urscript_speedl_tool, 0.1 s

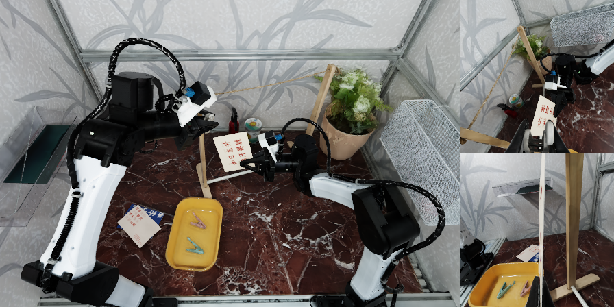R 41 632 483, -100 1 1, 1 18 98, 1. L -46 411 436, 79 37 48, 39 31 -87, 20. Camera 886, 0 77 64, 100 0 0

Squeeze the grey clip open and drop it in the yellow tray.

speedl(in_tool([-0.025, -0.018, -0.012, -0.06, -0.06, 0.19]), a=5) # right
rq_move(255) # right
speedl(in_tool([-0.079, 0.037, 0.011, -0.02, -0.25, -0.11]), a=5) # left
rq_move(205) # left
